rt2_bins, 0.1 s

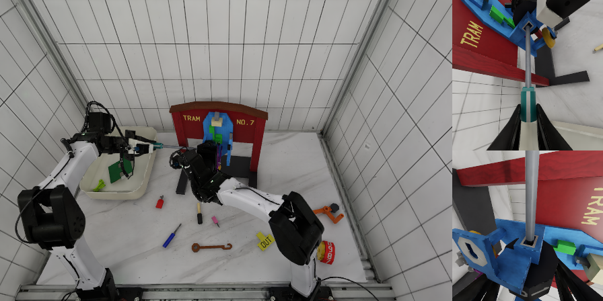R 428 -6 225, 95 -9 -31, 30 -3 95, 70. L 457 207 226, 42 -76 -50, -70 8 -71, 22. Camera -120 -62 880, 64 0 -76, 0 -100 0

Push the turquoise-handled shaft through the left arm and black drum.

0 128 128 128 128 128 128 176 128 125 128 128 128 128 255
